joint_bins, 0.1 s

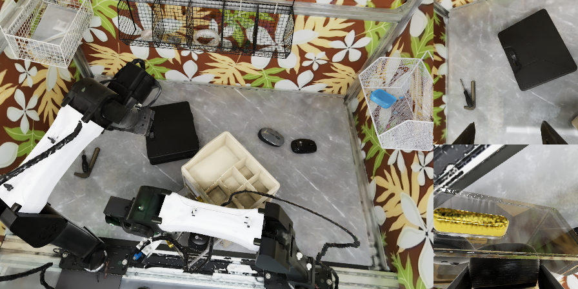R joints 82 118 113 -87 18 -67, 103 70 158, 29 -7 -95, 51 85 9, 59. L joints -31 90 108 -85 -24 -18, 316 198 304, 51 17 -84, -6 -97 -23, 65. Camera -91 -46 887, 52 2 -86, 9 -100 3

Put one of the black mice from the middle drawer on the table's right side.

128 129 129 127 128 128 51 128 128 128 128 128 128 177
